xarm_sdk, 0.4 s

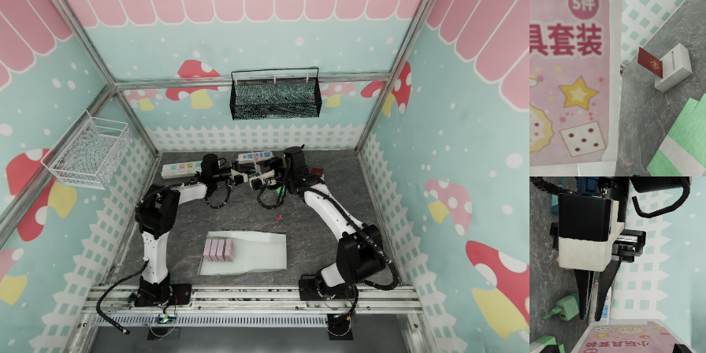R 375 -78 257, 54 72 -44, 52 13 85, 62. L 453 -37 168, 23 -97 -10, -56 -5 -83, 7. Camera -152 -93 922, 60 0 -80, -3 -100 -2
right.set_servo_cartesian([374.6, -78.0, 257.3, 117.5, -17.5, 134.3])
right.set_gripper_position(567)
left.set_servo_cartesian([453.4, -36.8, 167.9, -97.0, -33.4, -162.8])
left.set_gripper_position(64)

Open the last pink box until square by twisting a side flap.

right.set_servo_cartesian([375.7, -81.2, 257.8, 116.1, -20.7, 133.0])
right.set_gripper_position(529)
left.set_gripper_position(398)
